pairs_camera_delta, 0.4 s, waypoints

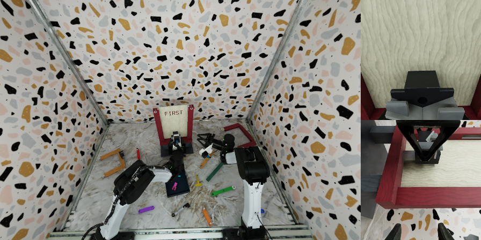R 117 112 897, -90 -31 32, -3 -68 -73, 40. L -27 119 883, -10 -71 69, 99 -9 6, 58. Camera 865, -2 -68 -73

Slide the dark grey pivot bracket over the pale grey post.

R: position x=+0 y=+0 z=+0 grip=+1 | L: position x=-2 y=+8 z=+8 rotation rx=-1.6 ry=-1.1 rz=+1.1 grip=-12
